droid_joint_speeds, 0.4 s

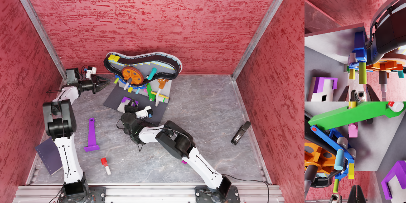R joints 54 146 92 49 56 92, 463 100 103, 100 -3 -3, -4 -3 -100, 0. L joints 10 132 99 -8 72 -42, 551 242 161, 39 -90 -20, -6 -25 97, 23. Camera -132 21 962, 57 -3 -82, -1 -100 3

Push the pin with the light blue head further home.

[-0.04, -0.01, 0.00, -0.02, -0.05, 0.00, 1.00, 0.00, 0.01, 0.02, -0.02, 0.00, 0.01, 0.73]
